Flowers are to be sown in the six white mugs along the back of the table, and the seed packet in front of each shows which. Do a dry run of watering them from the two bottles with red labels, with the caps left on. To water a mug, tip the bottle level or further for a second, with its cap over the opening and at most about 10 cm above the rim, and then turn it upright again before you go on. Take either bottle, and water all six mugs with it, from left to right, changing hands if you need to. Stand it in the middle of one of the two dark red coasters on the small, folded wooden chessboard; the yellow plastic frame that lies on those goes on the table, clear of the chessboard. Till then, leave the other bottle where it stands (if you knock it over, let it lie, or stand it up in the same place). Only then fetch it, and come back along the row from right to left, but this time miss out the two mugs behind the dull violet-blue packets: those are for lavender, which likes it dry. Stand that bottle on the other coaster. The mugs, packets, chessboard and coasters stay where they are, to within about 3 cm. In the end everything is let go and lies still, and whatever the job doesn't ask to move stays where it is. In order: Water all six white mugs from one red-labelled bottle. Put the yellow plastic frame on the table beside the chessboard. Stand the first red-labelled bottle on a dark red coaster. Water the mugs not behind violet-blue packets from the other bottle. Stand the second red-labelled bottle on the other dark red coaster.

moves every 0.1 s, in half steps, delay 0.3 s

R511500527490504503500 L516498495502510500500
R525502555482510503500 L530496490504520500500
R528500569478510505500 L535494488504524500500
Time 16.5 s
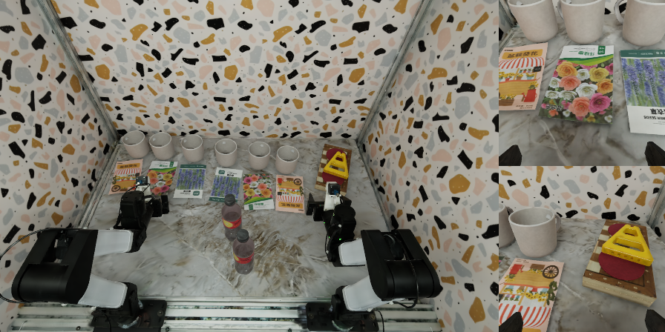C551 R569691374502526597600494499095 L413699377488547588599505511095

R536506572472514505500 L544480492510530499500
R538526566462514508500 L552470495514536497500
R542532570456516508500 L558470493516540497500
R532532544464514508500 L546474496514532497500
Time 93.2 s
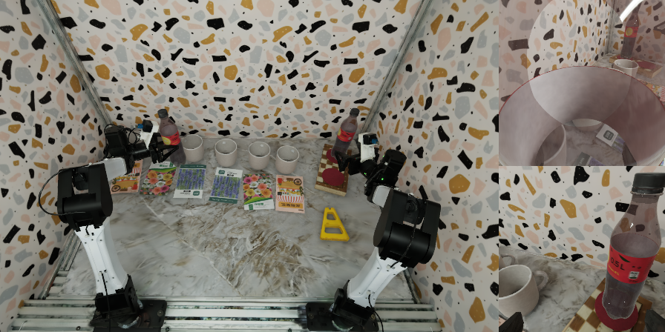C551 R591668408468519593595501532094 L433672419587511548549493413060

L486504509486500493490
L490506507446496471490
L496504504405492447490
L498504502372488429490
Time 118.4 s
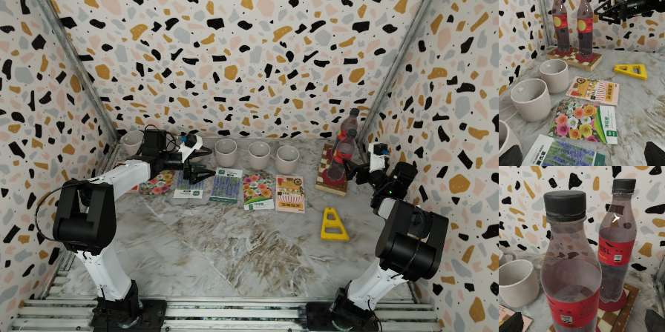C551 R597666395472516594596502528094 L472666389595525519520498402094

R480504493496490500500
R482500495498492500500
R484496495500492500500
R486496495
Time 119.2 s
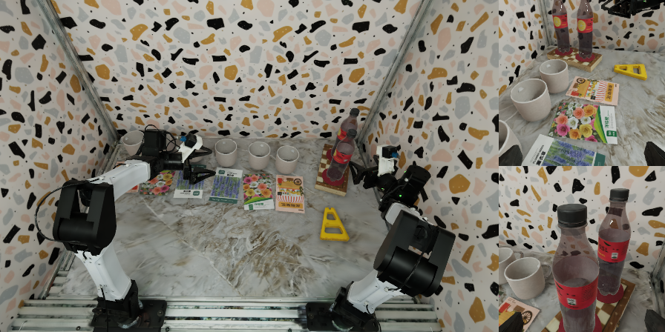C551 R598663391469516594595502531094 L472666389595525519520498402094

hold
hold
hold
hold
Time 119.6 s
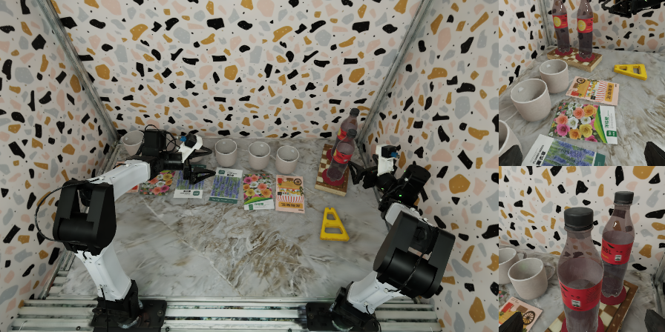C551 R597662390468516594595501532094 L472666389595525519520498402094

hold
hold
hold
hold
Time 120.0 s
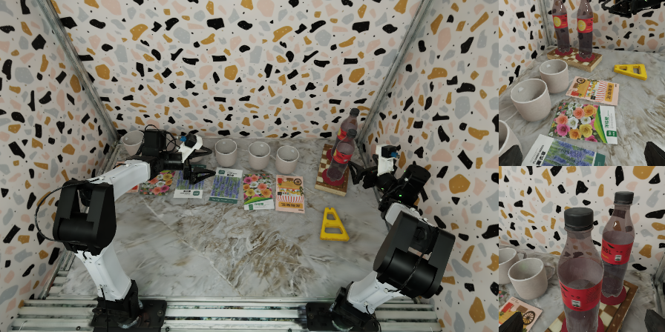C551 R597662390468516594595501532094 L472666389595525519520498402094

hold
hold
hold
hold
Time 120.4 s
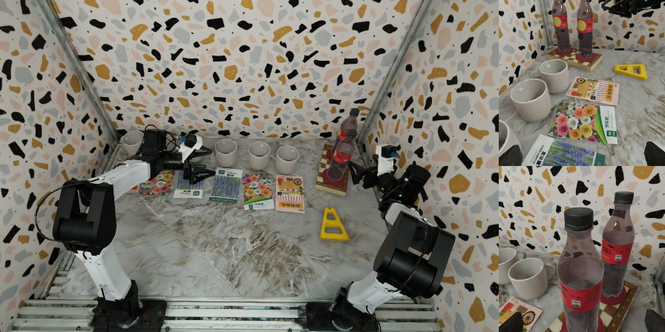C551 R597662390468516594595501532094 L472666389595525519520498402094

hold
hold
hold
hold
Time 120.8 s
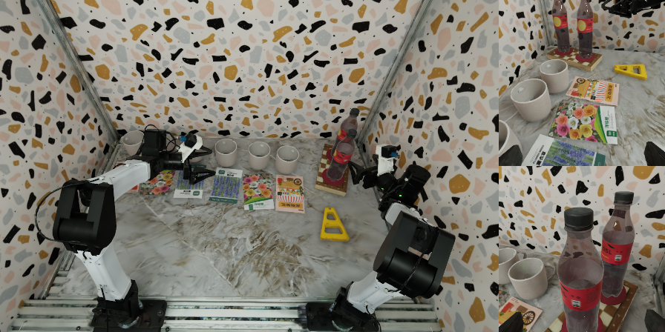C551 R597662390468516594595501532094 L472666389595525519520498402094

done
